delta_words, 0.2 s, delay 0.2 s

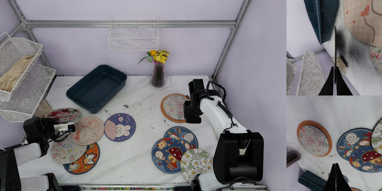R 216 695 444, -3 97 26, -4 26 -97, 0. L -450 739 454, -8 51 85, -7 85 -52, 2. Camera 824, 0 76 64, 100 0 0

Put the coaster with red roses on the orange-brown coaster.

R tipaway 0 L left 11 up 47 near 26 tipaway 5 ccw 1 tipleft 1 close 2
